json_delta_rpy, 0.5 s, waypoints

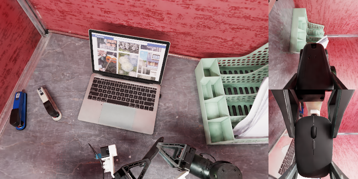R 324 -62 154, 22 98 -1, 1 0 100, 57. L 268 -26 155, 78 -62 -2, 1 -1 100, 56. Camera 242 -4 761, 38 10 -92, 23 -97 -1

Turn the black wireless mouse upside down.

{"right": {"position": {"x": 0.1, "y": 0.0, "z": 1.1}, "rotation": {"roll": 0.0, "pitch": -0.4, "yaw": 0.0}, "grip": 0.81}, "left": {"position": {"x": -0.6, "y": 0.4, "z": 0.6}, "grip": 0.49}}
